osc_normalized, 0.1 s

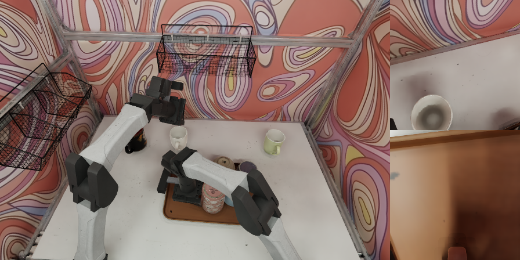R 274 -7 29, -1 -6 -100, 99 -12 0, 45. L 501 97 216, 66 -34 -67, -35 -93 14, 40. Camera -85 -11 790, 69 5 -72, 6 -100 -1

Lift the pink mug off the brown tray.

[0.000, 0.000, 0.000, 0.000, 0.000, 0.000, -0.23, 0.000, 0.000, 0.000, 0.000, 0.000, 0.000, -0.07]
